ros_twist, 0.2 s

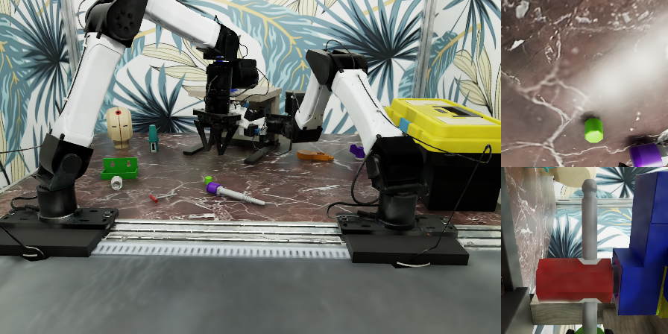R 528 6 94, 33 94 1, 0 -1 100, 17. L 268 50 83, -5 8 -100, -62 -79 -4, 40. Camera -658 -73 354, 95 4 -32, 4 -100 0

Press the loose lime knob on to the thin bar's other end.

right_twist: {linear: {x: 0.000, y: 0.000, z: 0.000}, angular: {x: 0.00, y: 0.00, z: 0.00}}
right_gripper: {position: 0.000}
left_twist: {linear: {x: 0.004, y: -0.012, z: -0.025}, angular: {x: 0.08, y: 0.15, z: -0.03}}
left_gripper: {position: 0.039}
